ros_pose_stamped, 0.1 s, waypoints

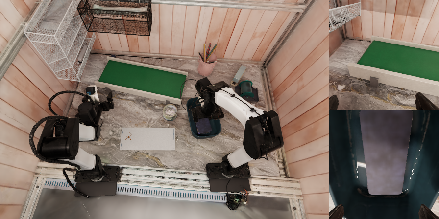R 233 -211 95, -4 -1 -100, 12 -99 1, 93. L 375 305 118, 97 -6 -22, -5 -100 7, 93. Camera -151 0 942, 46 -2 -89, -3 -100 0
right_pose: {position: {x: 0.2325, y: -0.2115, z: 0.0950}, orientation: {x: 0.998, y: 0.062, z: -0.020, w: 0.005}}
right_gripper: {position: 0.0934}
left_pose: {position: {x: 0.3752, y: 0.3054, z: 0.1184}, orientation: {x: 0.782, y: 0.005, z: 0.622, w: 0.043}}
left_gripper: {position: 0.0934}

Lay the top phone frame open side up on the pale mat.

right_pose: {position: {x: 0.2472, y: -0.2119, z: 0.0854}, orientation: {x: 0.998, y: 0.061, z: -0.002, w: 0.004}}
